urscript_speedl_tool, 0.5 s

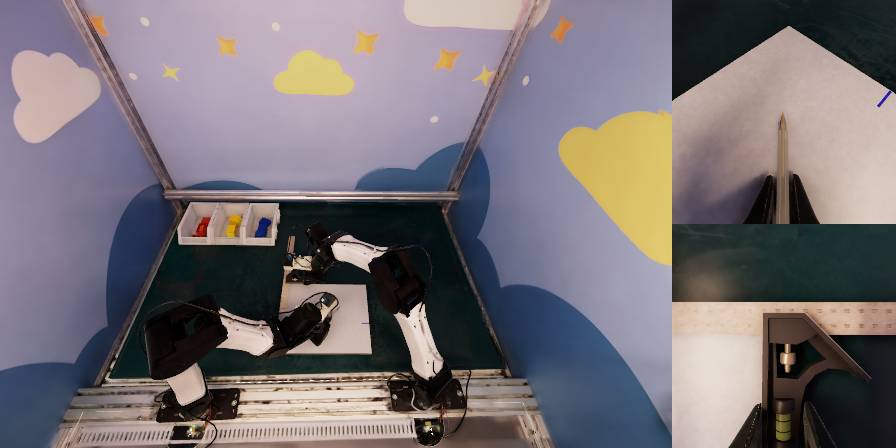R -80 863 516, -46 89 0, 0 0 100, 27. L -8 866 374, 53 63 56, 73 0 -69, 14. Camera 891, 2 74 67, 100 -3 0

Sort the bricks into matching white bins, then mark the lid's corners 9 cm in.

speedl(in_tool([-0.001, 0.000, -0.001, 0.00, -0.01, 0.00]), a=5) # right
rq_move(255) # right
speedl(in_tool([0.047, -0.012, -0.046, -0.02, -0.04, 0.05]), a=5) # left
rq_move(255) # left
